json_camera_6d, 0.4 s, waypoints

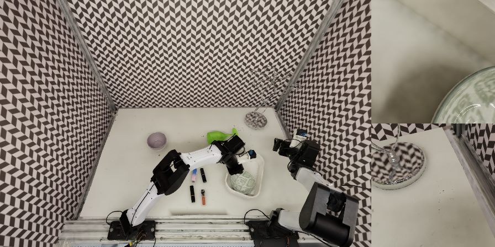R 508 96 865, 16 -41 90, 97 24 -6, 94. L 273 239 856, 59 59 55, 12 60 -79, 7. Camera 876, -2 -63 -77
{"right": {"position": [0.508, 0.096, 0.865], "rotation": [0.187, -0.882, -0.434, 0.969, 0.237, -0.065], "gripper": 0.094}, "left": {"position": [0.273, 0.239, 0.856], "rotation": [0.795, -0.535, -0.285, 0.124, 0.604, -0.787], "gripper": 0.007}}

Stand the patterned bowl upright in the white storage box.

{"right": {"position": [0.508, 0.096, 0.865], "rotation": [0.186, -0.882, -0.434, 0.970, 0.236, -0.064], "gripper": 0.094}, "left": {"position": [0.272, 0.247, 0.865], "rotation": [0.800, -0.531, -0.278, 0.126, 0.603, -0.788], "gripper": 0.000}}
